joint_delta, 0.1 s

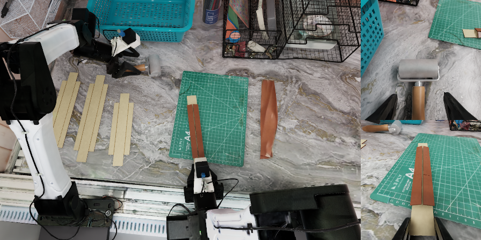R joints 96 113 41 -15 65 86, 125 -30 14, 90 10 -43, 11 -99 1, 29. L joints 0 131 95 -44 50 76, 455 173 49, 10 -77 -64, -99 -15 4, 64. Camera -1 -3 721, 36 4 -93, 2 -100 -4

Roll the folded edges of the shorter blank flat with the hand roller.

R500503503492494499471 L501501507513506499499
